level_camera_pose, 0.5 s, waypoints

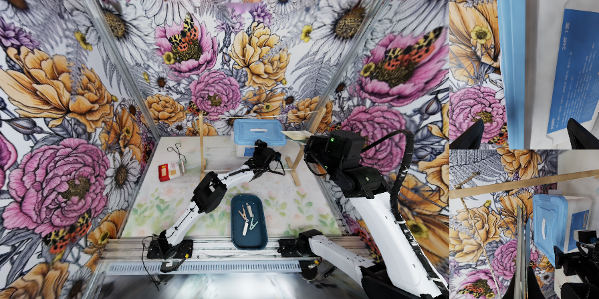R 339 402 391, 8 36 93, -9 93 -35, 8. L 203 626 554, 9 25 96, 0 97 -25, 90. Camera 795, 0 76 65, 100 0 0
R585600348508536593491593465008 L551657388509525596500597475090

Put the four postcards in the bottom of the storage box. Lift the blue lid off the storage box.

R585600348508536593491593465000 L554654391507517598500598483090
